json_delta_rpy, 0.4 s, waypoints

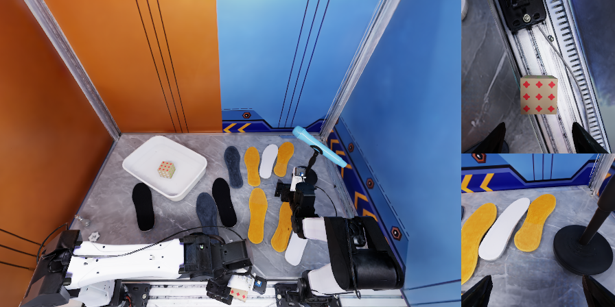R 381 -313 81, 91 -8 -41, -9 -100 -1, 92. L 29 -68 105, -11 -31 -94, -95 32 1, 73. Camera -61 -64 788, 65 0 -76, 0 -100 -1

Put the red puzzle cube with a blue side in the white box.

{"right": {"position": {"x": 0.1, "y": 0.0, "z": 0.2}}, "left": {"position": {"x": -7.3, "y": -17.9, "z": -48.3}, "rotation": {"roll": 0.1, "pitch": 0.0, "yaw": -0.6}, "grip": 0.90}}
